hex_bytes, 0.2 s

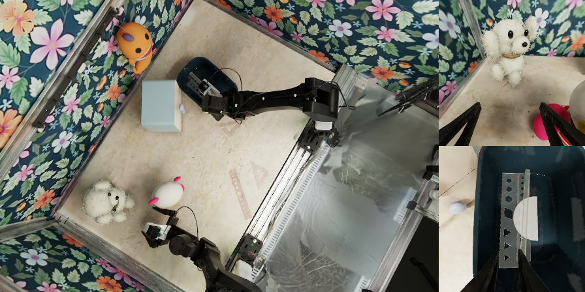R -24 1026 276, -36 87 34, 68 0 73, 30. L -258 987 -179, -88 29 38, 40 3 91, 92. Camera 1088, 0 99 10, 100 0 0

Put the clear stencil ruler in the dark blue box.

7D8800843800800800BA7800800800800800800000
